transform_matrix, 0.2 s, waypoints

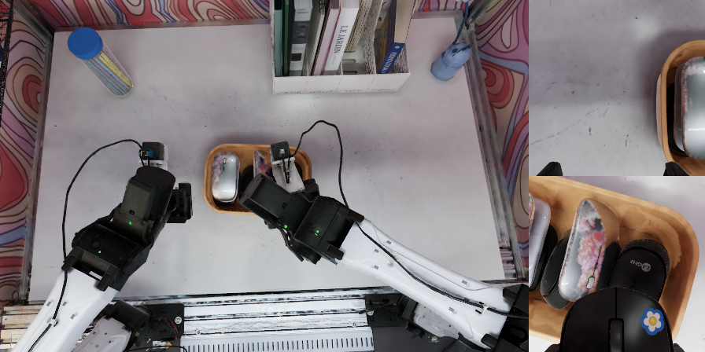R 250 -28 145, 43 8 -90, 18 -98 0, 59. L 272 203 154, 56 -3 -83, -6 -100 -1, 64. Camera 131 17 834, 22 -1 -97, -4 -100 0
right matrix: 0.884 0.184 0.430 0.250 0.164 -0.983 0.084 -0.028 0.438 -0.004 -0.899 0.145; gripper: 0.059
left matrix: 0.824 -0.061 0.564 0.272 -0.054 -0.998 -0.030 0.203 0.565 -0.006 -0.825 0.154; gripper: 0.064

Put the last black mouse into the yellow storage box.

right matrix: 0.888 -0.037 0.459 0.268 -0.031 -0.999 -0.021 -0.038 0.460 0.004 -0.888 0.157; gripper: 0.017
left matrix: 0.812 -0.084 0.578 0.273 -0.068 -0.996 -0.049 0.212 0.580 0.000 -0.815 0.154
